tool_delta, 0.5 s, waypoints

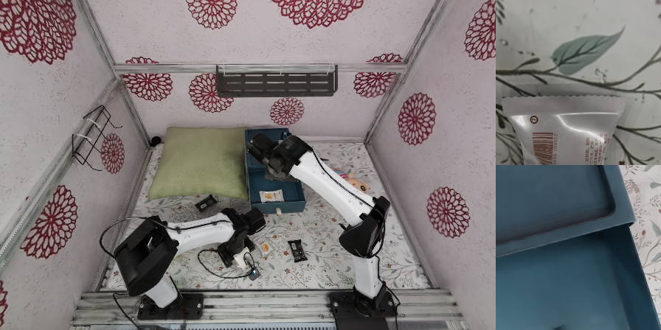R 121 618 481, 24 82 53, 96 -13 -23, 13. L -43 836 276, 1 100 -3, -82 -1 -57, 65. Camera 885, 0 77 64, 100 1 0

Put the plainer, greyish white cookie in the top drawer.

R500500500502500500501 L499500536500496498495
